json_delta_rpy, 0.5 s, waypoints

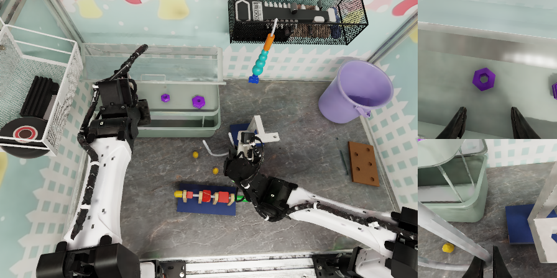R 365 48 120, 85 16 -49, 10 -98 -15, 9. L 475 358 194, 69 10 -72, 14 -99 0, 48. Camera 127 179 750, 40 -8 -91, -4 -100 7

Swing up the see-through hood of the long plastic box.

{"right": {"rotation": {"roll": -0.1, "pitch": 0.1, "yaw": 0.0}, "grip": 0.00}, "left": {"position": {"x": 2.2, "y": 5.9, "z": 0.3}, "rotation": {"roll": 0.6, "pitch": 0.7, "yaw": 0.5}, "grip": 0.50}}
